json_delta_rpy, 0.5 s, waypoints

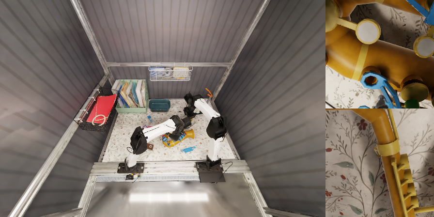R 384 -177 147, 4 5 -100, -95 -31 -5, 50. L 185 -48 150, 3 -5 -100, 78 -62 5, 15. Camera -125 54 897, 63 0 -77, -1 -100 -1

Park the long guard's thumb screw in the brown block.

{"right": {"position": {"x": 0.2, "y": 0.1, "z": -0.2}}, "left": {"position": {"x": -6.3, "y": 8.4, "z": 0.7}, "rotation": {"roll": 2.3, "pitch": 1.4, "yaw": 0.4}, "grip": 0.00}}
